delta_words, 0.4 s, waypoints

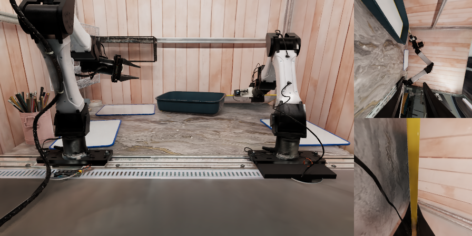R 408 243 1198, 1 43 90, 0 -90 43, 6. L -160 84 893, 93 21 31, 19 -98 9, 39. Camera 314, 0 29 96, 100 0 0

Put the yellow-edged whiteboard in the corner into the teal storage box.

R right 1 up 37 near 3 tipaway 2 close 6 L right 0 tipaway 0 open 1
